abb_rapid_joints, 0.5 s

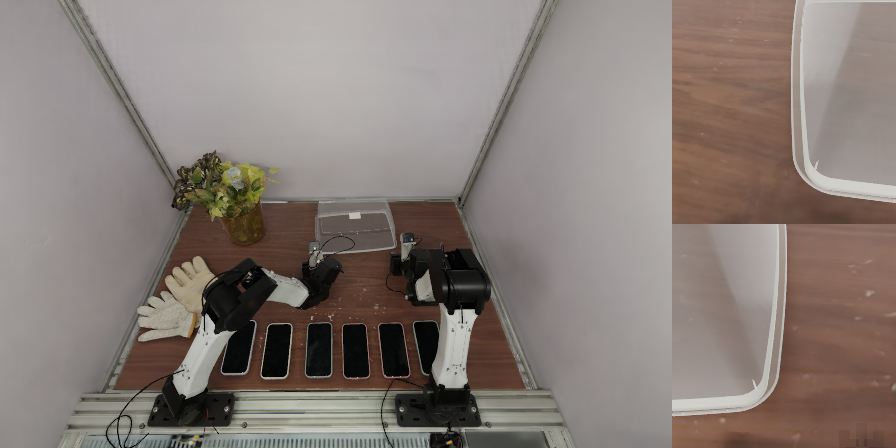R joints 0 121 41 53 -5 -1, 475 -285 13, 88 10 -46, 10 -100 -2, 54. L joints -47 133 73 22 -46 -30, 450 11 12, 89 10 -44, 11 -99 0, 53. Camera -132 -70 871, 66 1 -75, 0 -100 -2
T_ROB_R: MoveAbsJ [0.0,120.9,40.7,53.3,-5.1,-1.0], vmax, fine, tool0;
T_ROB_R: g_MoveTo 53.6;
T_ROB_L: MoveAbsJ [-47.1,133.5,72.7,22.5,-45.6,-30.4], vmax, fine, tool0;
T_ROB_L: g_MoveTo 52.9;

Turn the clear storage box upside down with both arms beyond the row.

T_ROB_R: MoveAbsJ [-0.6,110.5,28.8,52.6,-5.6,-2.3], vmax, fine, tool0;
T_ROB_R: g_MoveTo 93.7;
T_ROB_L: MoveAbsJ [-53.2,126.4,66.7,13.5,-50.0,-37.5], vmax, fine, tool0;
T_ROB_L: g_MoveTo 93.2;
